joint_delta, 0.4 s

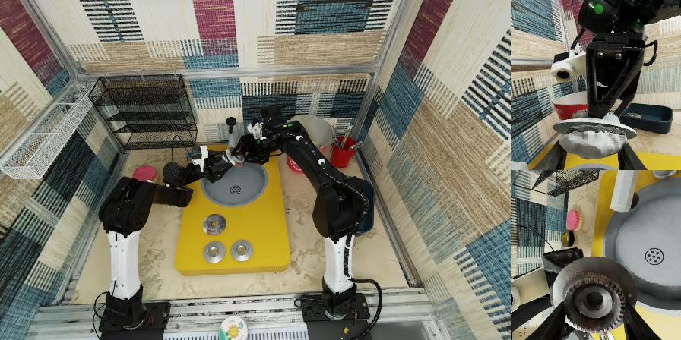R joints 22 112 111 -51 -37 32, 428 -31 249, 24 73 -64, 12 -67 -73, 53. L joints -19 124 66 87 55 -14, 428 11 235, 21 -94 26, -95 -26 -15, 45. Camera -147 -75 853, 64 -1 -77, -4 -100 -2

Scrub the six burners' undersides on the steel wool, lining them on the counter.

R527566648416508518475 L501500501506506500495
